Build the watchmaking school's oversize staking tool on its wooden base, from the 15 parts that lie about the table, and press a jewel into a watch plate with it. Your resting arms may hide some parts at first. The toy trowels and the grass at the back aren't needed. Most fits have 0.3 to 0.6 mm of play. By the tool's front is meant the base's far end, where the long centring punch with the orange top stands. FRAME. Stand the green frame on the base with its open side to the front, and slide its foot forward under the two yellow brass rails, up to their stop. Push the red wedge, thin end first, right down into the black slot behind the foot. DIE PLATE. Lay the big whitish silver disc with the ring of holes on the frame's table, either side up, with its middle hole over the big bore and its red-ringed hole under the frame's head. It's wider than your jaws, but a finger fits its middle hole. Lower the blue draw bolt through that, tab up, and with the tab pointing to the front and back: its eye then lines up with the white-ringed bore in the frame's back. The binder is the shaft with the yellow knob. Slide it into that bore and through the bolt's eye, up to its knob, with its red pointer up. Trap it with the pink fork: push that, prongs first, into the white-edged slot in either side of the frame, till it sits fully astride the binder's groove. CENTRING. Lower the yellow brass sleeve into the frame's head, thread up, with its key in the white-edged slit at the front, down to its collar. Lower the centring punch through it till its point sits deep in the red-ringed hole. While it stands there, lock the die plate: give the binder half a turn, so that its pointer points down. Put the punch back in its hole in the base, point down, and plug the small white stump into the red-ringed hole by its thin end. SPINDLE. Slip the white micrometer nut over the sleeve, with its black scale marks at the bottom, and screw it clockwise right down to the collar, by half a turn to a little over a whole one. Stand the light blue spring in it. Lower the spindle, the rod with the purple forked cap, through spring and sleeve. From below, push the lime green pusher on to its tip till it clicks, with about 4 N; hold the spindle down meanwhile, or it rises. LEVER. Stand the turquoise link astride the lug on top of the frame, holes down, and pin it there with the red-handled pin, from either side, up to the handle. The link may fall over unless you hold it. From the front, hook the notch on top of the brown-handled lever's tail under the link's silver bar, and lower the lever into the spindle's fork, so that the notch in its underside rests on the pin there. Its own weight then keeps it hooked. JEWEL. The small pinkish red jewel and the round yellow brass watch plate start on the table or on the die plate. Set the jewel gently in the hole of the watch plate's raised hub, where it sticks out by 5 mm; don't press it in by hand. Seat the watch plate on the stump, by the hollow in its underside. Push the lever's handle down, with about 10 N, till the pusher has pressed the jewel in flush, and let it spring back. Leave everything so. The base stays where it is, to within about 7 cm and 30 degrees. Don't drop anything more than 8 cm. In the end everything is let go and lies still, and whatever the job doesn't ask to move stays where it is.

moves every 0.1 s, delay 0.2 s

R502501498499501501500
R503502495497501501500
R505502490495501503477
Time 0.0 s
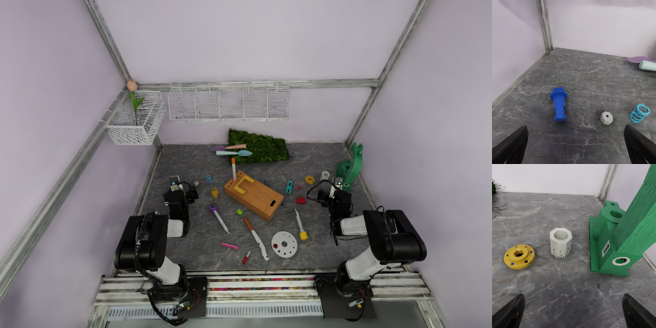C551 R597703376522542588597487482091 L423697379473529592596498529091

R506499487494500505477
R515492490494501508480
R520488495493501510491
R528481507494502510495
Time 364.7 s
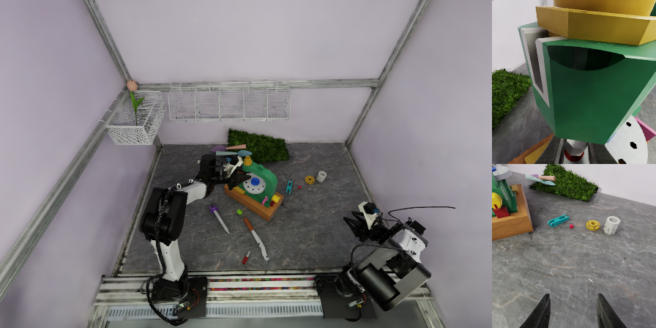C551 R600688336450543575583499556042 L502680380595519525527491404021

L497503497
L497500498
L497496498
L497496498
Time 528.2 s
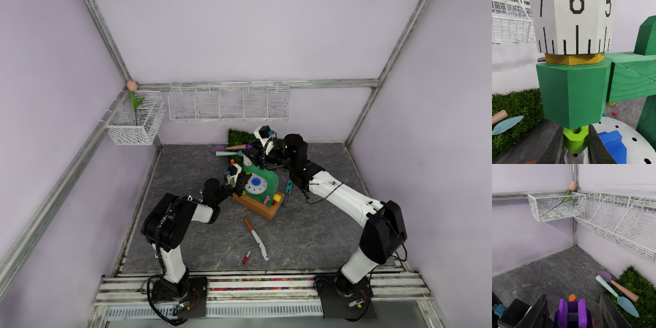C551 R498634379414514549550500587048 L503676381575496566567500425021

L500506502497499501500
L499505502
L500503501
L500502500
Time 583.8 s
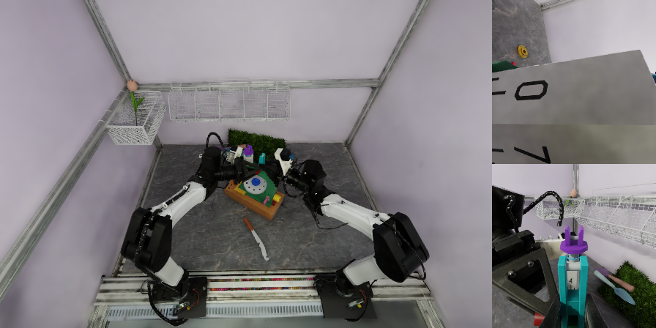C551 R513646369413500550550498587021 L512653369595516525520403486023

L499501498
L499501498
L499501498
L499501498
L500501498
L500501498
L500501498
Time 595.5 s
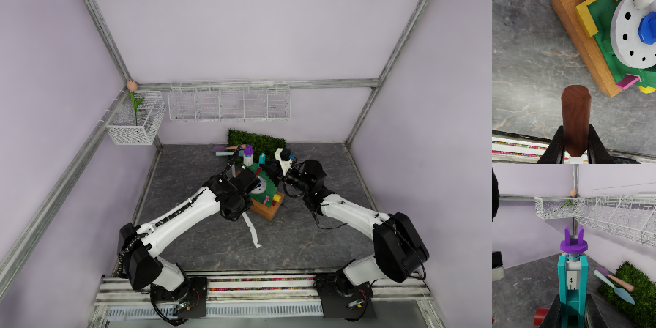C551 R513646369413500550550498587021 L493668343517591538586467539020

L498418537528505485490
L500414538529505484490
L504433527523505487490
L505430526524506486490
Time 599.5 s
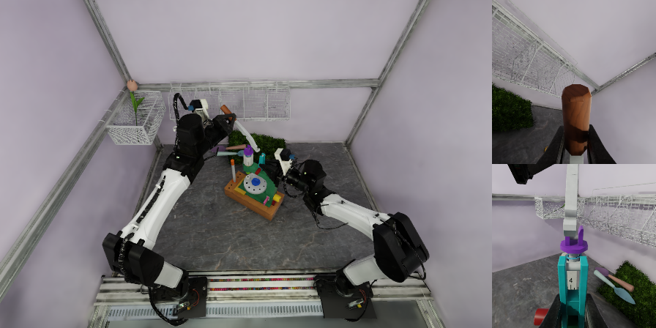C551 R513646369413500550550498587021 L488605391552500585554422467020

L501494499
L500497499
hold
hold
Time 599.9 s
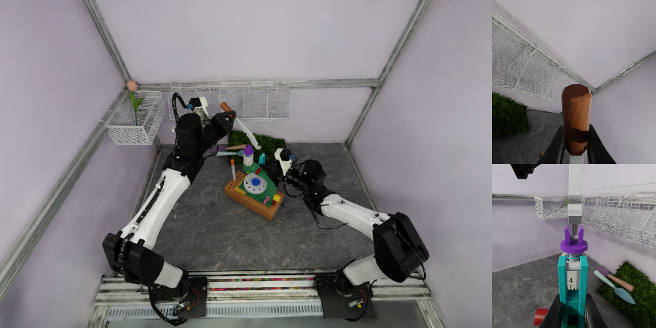C551 R513646369413500550550498587021 L488604391553498585553422465020

hold
hold
hold
hold
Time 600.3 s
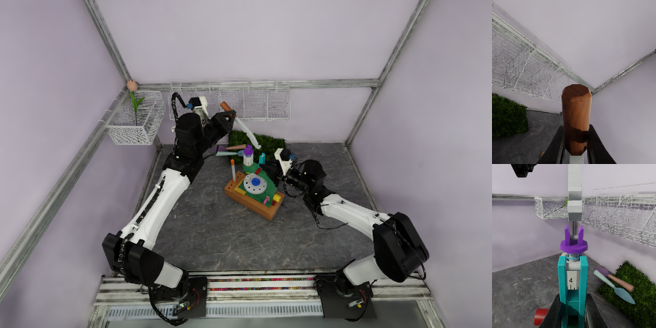C551 R513646369413500550550498587021 L488603391553497585552423465020

hold
L500502500
L500502500
L500507500501500500490
L500511500
L499517501
L499519500
L498513499
L497507497501500499490
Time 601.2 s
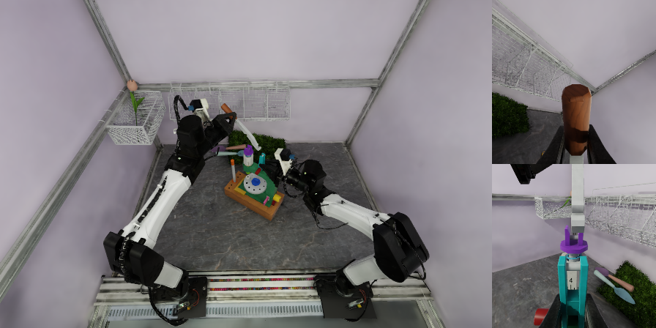C551 R513646369413500550550498587021 L488609392553499585553422466020

L496504496
L496505496
L496505496
L495505496
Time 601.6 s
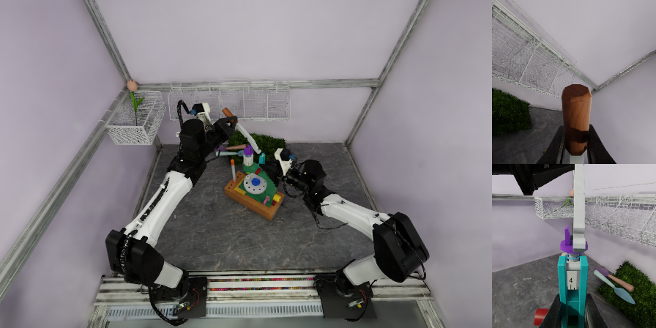C551 R513646369413500550550498587021 L489611392554499584553422466020

L495504496501499499490
L495502496
L495500496
L495499496
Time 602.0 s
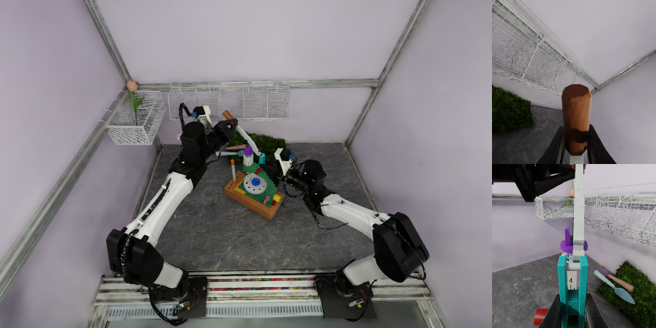C551 R513646369413500550550498587021 L489613393554500584553422466020

L495499496
L495499496
L495499496
L495499497
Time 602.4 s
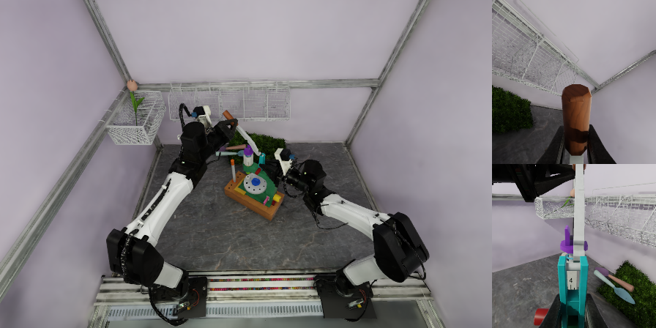C551 R513646369413500550550498587021 L489613392554499584553422466020

L497498498
hold
hold
hold
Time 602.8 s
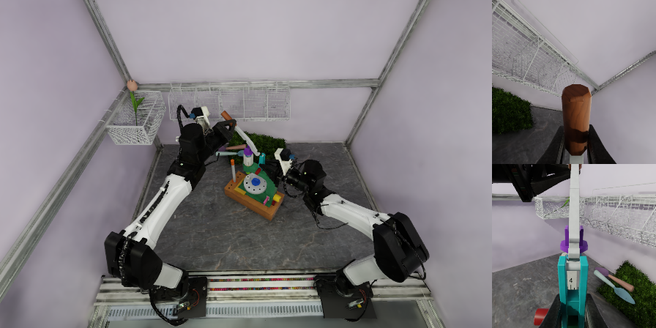C551 R513646369413500550550498587021 L488612391553498585552422465020

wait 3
L499501500
L499501500500499501490
L500500499
L501499499
L503500498
L504502497
L503502498
L503502497
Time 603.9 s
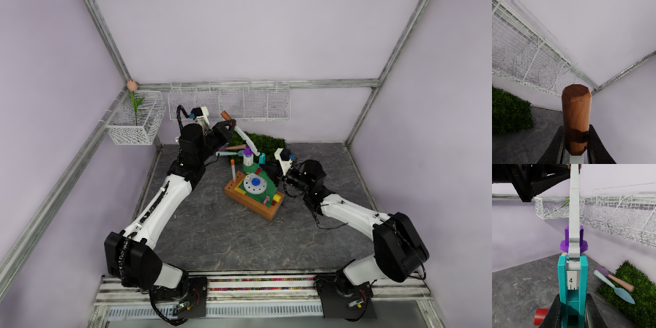C551 R513646369413500550550498587021 L487613392552498585552422466020

L504501498
L505501498
L504501498
L504501497
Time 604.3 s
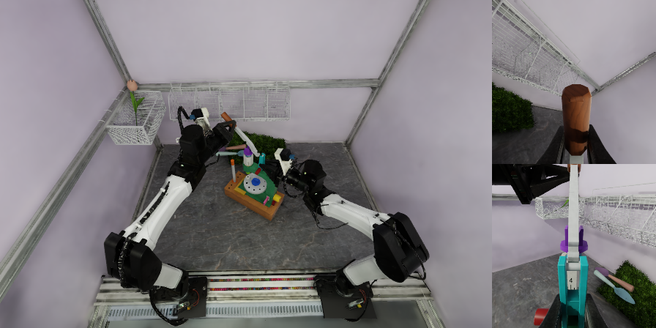C551 R513646369413500550550498587021 L488614391552499585553422467020

L504500497
L504499497
L504498497
L504499497
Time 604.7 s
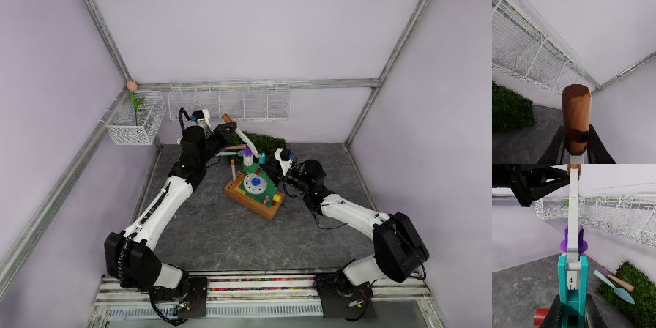C551 R513646369413500550550498587021 L488615391552499585553422467020

L504499498
L505499498
L505499498
L505500497
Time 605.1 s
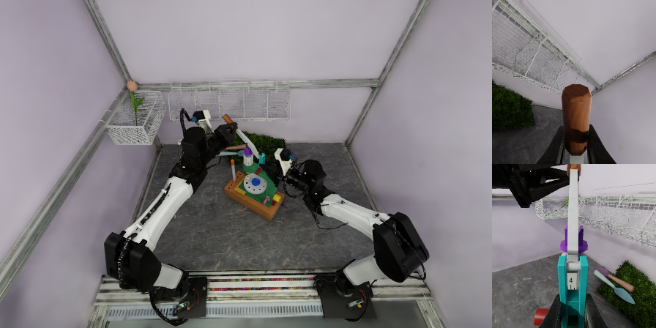C551 R513646369413500550550498587021 L489615390552499585553422467020

L505502496
L506502495
L506501496
L505500497501501501490
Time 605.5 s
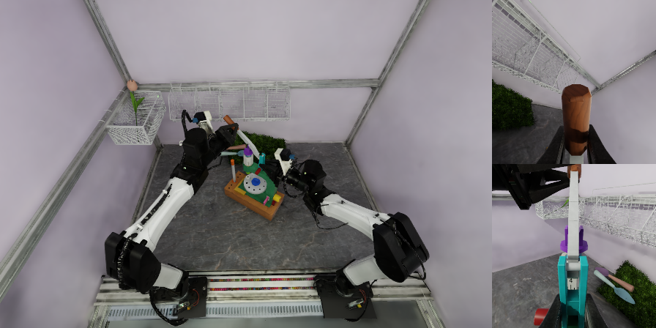C551 R513646369413500550550498587021 L490616390552499586553422467020

L504499498
L503499498
L503499498
L503499498
L503499499
L503499499
L502499499
L501499499
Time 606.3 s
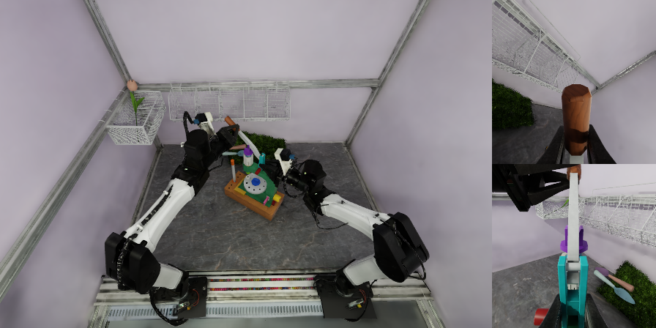C551 R513646369413500550550498587021 L491617389552499585553422467020

hold
hold
L501499499
L501499499500500499490
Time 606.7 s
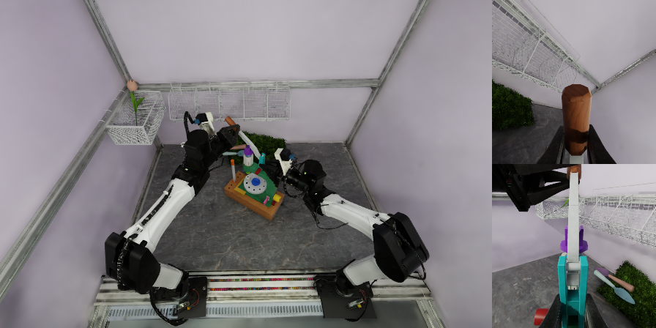C551 R513646369413500550550498587021 L491617389552499585553422466020

L501498499499500497490
L501497499498500496490
L499498500497501493490
L497499502495501490490
L495502503494501487490
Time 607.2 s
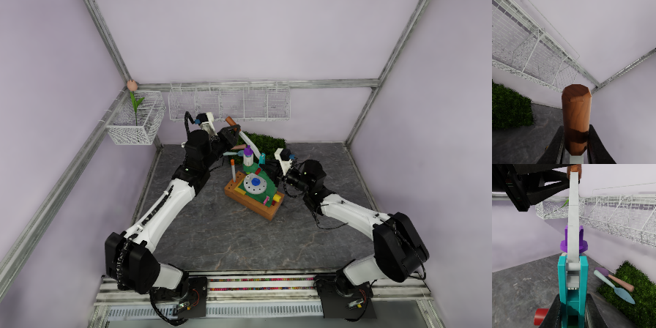C551 R513646369413500550550498587021 L491616389552499585552421467020

L494506503493501485490
L493511504492501485490
L493512505492502485490
L495508504494502488490
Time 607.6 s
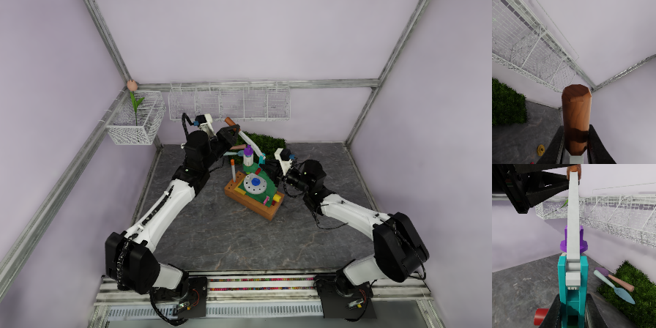C551 R513646369413500550550498587021 L490618390552498585544415471020

L496507503494502490490
L497507503495502491490
L497508503495502491490
L498507503496502492490
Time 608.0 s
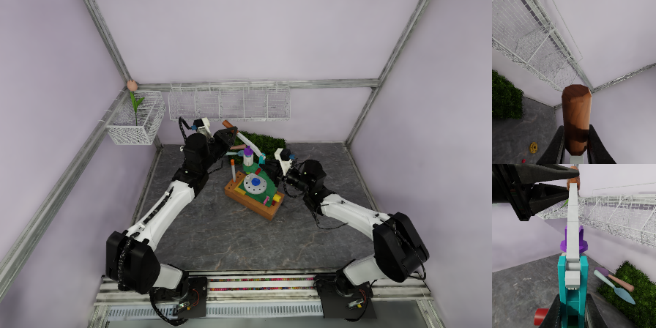C551 R513646369413500550550498587021 L488620390552498586537411476020

L498508503496502493490
L498509503496501495490
L498509503496501496490
L499507503497501497490
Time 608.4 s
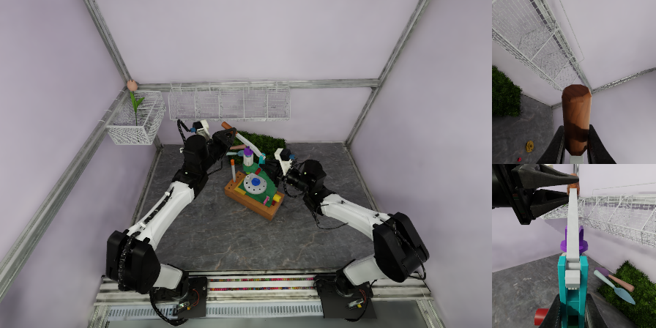C551 R513646369413500550550498587021 L487622391551498586533408478020

L499506503497501497490
L499506503498502497490
L499506503498502497490
L499506503498501497490
L500505502498501498490
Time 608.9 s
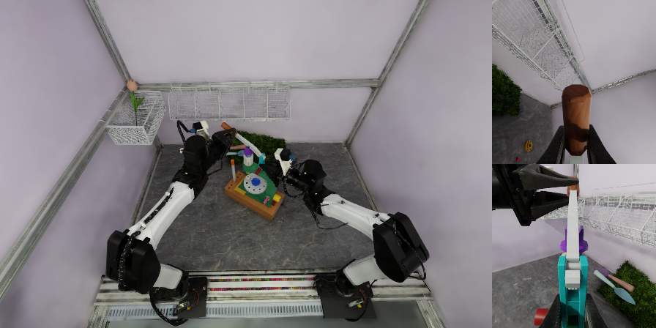C551 R513646369413500550550497587021 L487622391552498586532408478020

L500504502
L501503502
L501503502
L501502501
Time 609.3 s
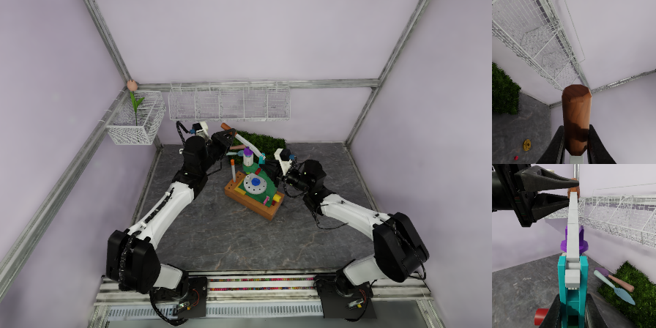C551 R513646369413500550550497587021 L487623391552498585530407479020

L501502501
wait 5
L500503501499500499490
L499504501
L498506502497500497490
L498508502496500495490
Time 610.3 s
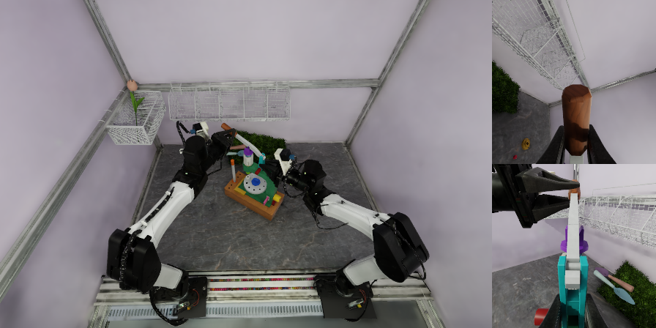C551 R513646369413500550550497587021 L487624391553498585529406480020

L498508502496500496490
L498508501496500495490
L498508501496500495490
L498509502496500494490
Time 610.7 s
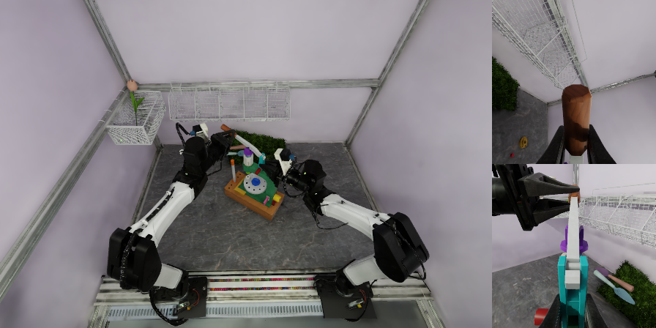C551 R513646369413500550550497587021 L486625392552499585525405483020

L498510502496500493490
L498510502496500493490
L498510501496500493490
L498510501495500493490
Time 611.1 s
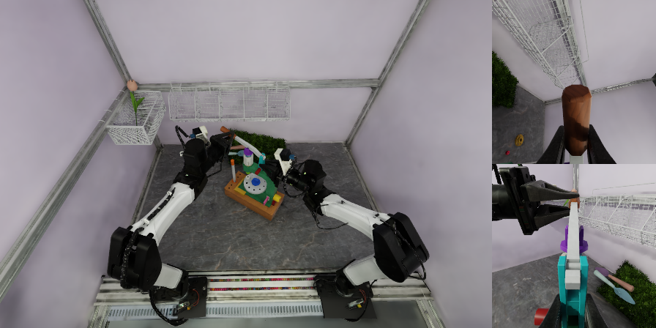C551 R513646369413500550550497587021 L486628392552498585519403487020

L498510501495500493490
L499508501496500494490
L499508501496500494490
L499508501496501494490
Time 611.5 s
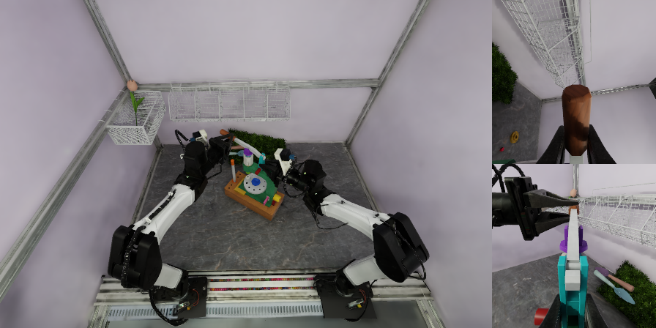C551 R513646369413500550550497587021 L485631393552499586512401492020

L499507501497501494490
L499507501497500494490
L500508500497500494490
L499506500497500494490
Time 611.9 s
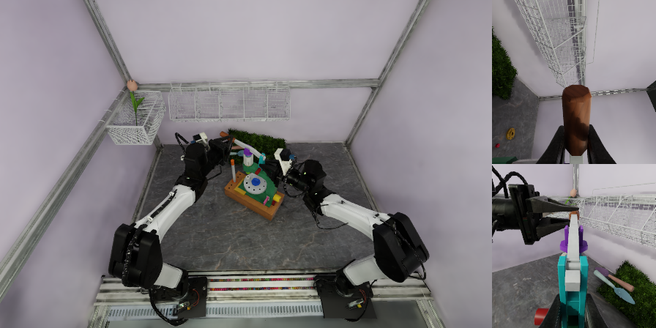C551 R513646369413500550550497587021 L485633393552499585507400495020

L499505500497500495490
L499503500498500497490
hold
hold
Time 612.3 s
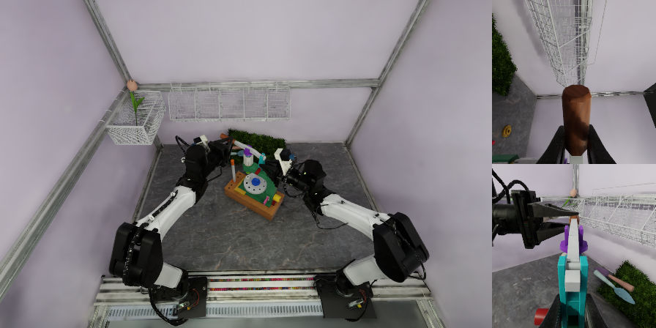C551 R513646369413500550550497587021 L484635393552499585502400498020

hold
L500501500500500499527
L500500500500500499527
L500500500500500500522
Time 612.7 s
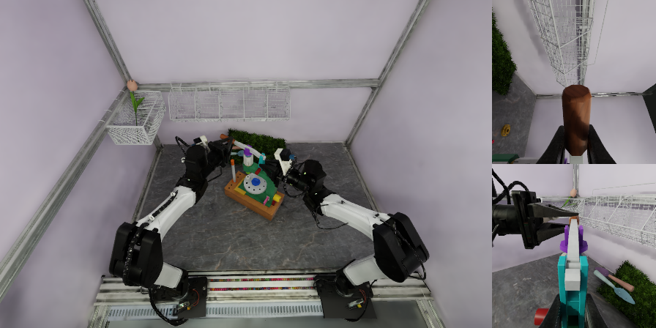C551 R513646369413500550550497587021 L484635393552499585502400498023

L499502501
L499503501
L499503501
L499503501
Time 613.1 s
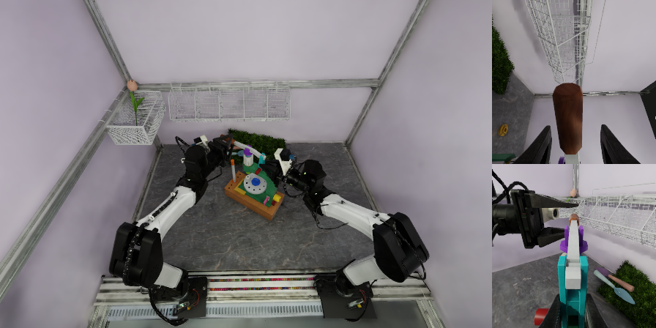C551 R513646369413500550550497587021 L485634393553498585501400497045

L499503501
L499503501
L499503501
L499503501
L499503501
L499502500
hold
R500500500500500500527
R500500500500500500527
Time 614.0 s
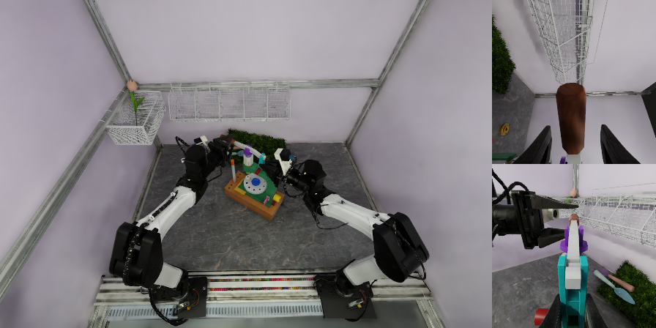C551 R513646369413500550550497587025 L485635393553499585501400498045

R500500500500500500517
hold
hold
hold
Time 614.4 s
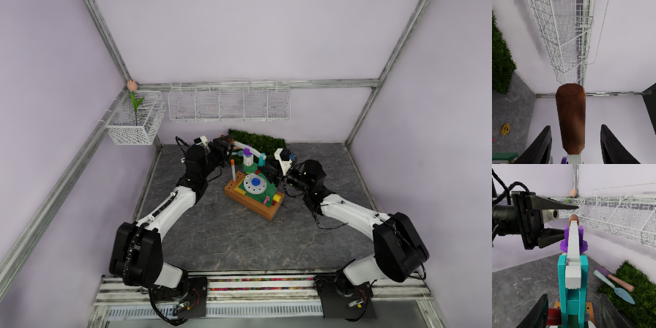C551 R513646369413500550550497587046 L485635393553499585502400498045

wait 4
R504500497 L499500497
R508501494499498500500 L498501494
R516504487498498499500 L494501487499501501500
R524507481496497498500 L490497481
R531507475495496495500 L485491473
R534508473494496492500 L484490468
R524509479495496493500 L490492475
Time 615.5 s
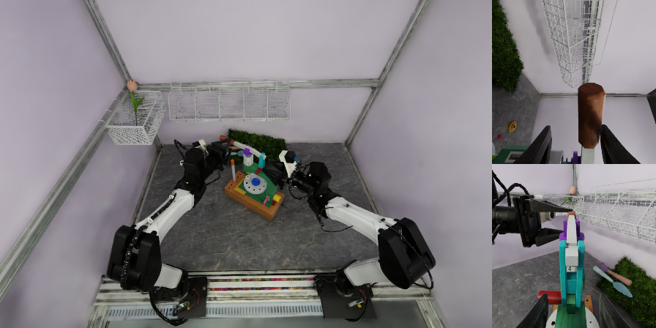C551 R521647365413503550550499587046 L480638388551502586503400501045

R525515480493495490495 L491494475
R528522482491495488495 L489495473
R535527487491496486495 L488496474
R535527490492495486500 L490492477
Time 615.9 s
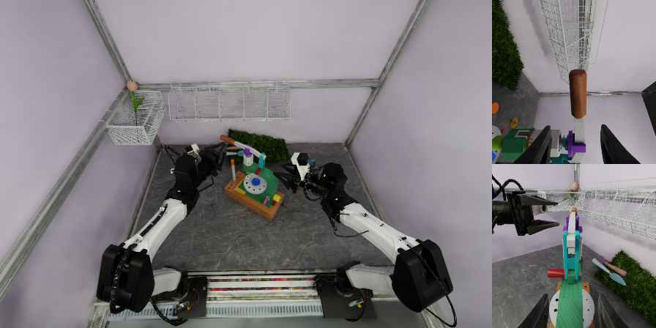C551 R532648362414512549549499587042 L475637381551502586503400500045

R528533497493494486500 L497492486
R523535503494495487500 L501497491
R516532505495495489500 L503500495
R516535507495495490500 L503499496
